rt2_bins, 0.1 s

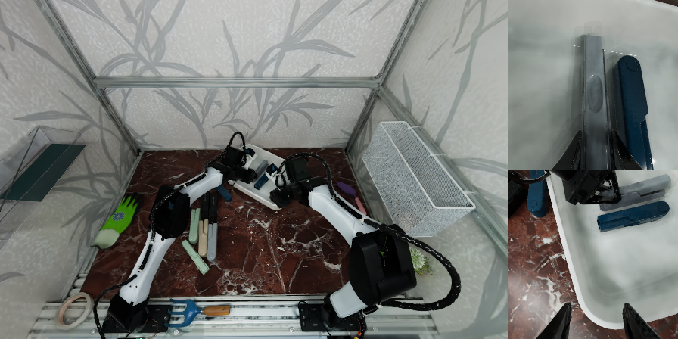R 380 -152 125, 43 35 -83, 63 -78 0, 46. L 547 -58 37, 44 -56 -70, -58 -77 26, 26. Camera -47 -60 795, 64 0 -77, -1 -100 0

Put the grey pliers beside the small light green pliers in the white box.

0 128 128 128 128 128 128 131 127 126 128 128 128 129 201
